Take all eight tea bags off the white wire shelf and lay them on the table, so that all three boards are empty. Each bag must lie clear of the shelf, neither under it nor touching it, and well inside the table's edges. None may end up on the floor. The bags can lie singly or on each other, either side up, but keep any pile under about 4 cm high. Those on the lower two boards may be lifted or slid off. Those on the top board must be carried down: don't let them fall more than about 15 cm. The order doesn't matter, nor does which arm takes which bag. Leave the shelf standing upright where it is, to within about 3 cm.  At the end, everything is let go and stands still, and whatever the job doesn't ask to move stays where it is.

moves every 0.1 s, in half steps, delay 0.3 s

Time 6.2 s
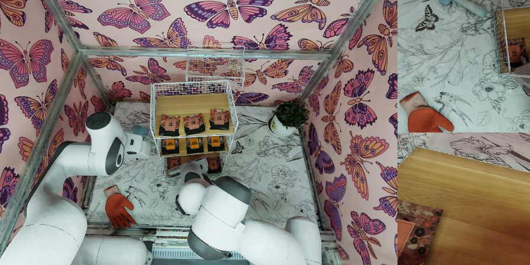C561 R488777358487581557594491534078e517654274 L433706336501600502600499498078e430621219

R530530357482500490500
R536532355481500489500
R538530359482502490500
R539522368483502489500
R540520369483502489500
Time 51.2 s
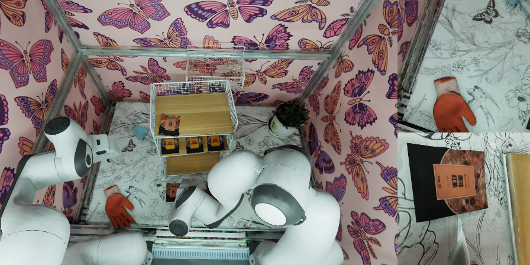C561 R489769314504582557506442582004e554632291 L405706330501600500595499532078e435622218

R497432458501500498540
R494382466507498498530
R496340483514496496519
R497312519523492498500
R499300544528492498500
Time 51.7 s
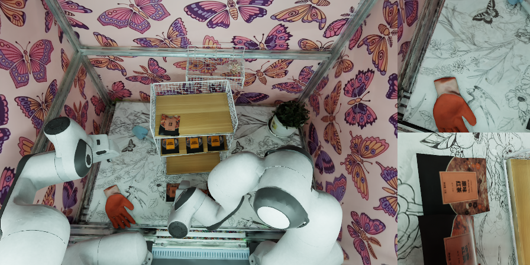C561 R488766311503582557507443582067e556629287 L405706330501600500595499532078e435622218

R502300557531492497500
R499302560531492497500
R496306557530492499500
R492310556527490499500
R490312555526490501500
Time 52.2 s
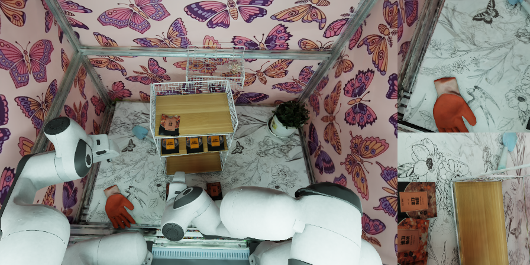C561 R485734316501574567502433574076e565617257 L405706330501600500595499532078e435622218

R483310554523490501500
R474310552521490503500
R470312551520490501500
R471338544516492503500
R475362536512494502500
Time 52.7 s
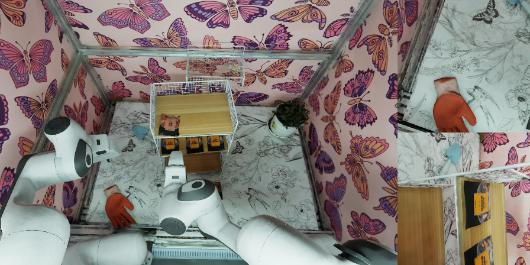C561 R484700328497559581497419559076e573617232 L405706330501600500595499532078e435622218

R479414522504496501500
R484452510
R489480501
R491490498494500500500
R491492498494500500500
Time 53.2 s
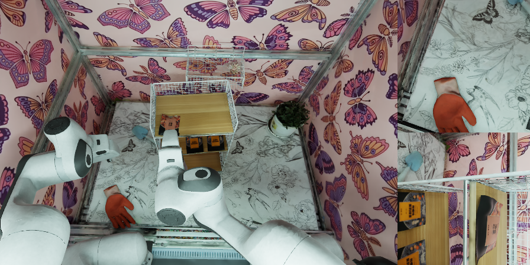C561 R481674335493548588495412548076e576618227 L405706330501600500595499532078e435622218

R491492498494500500500
R491492498494500500500
R492492501
R495496503
R496502505
R496506505
